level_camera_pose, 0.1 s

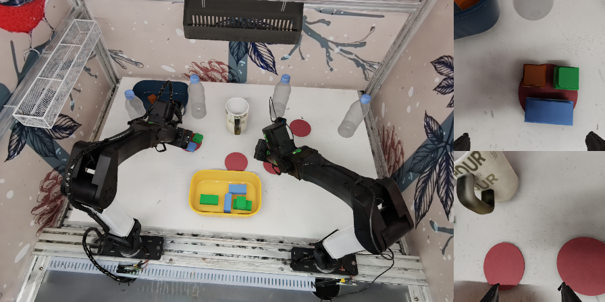R 138 819 516, -19 75 63, 95 30 -8, 48. L -177 851 597, 16 83 53, 95 2 -31, 91. Camera 946, 1 85 53, 100 -1 0
R534705379481575563595530492048 L456713399516583553595502469091

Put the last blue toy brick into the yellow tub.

R536697390474556579593536506049 L459716398515590540593501464091
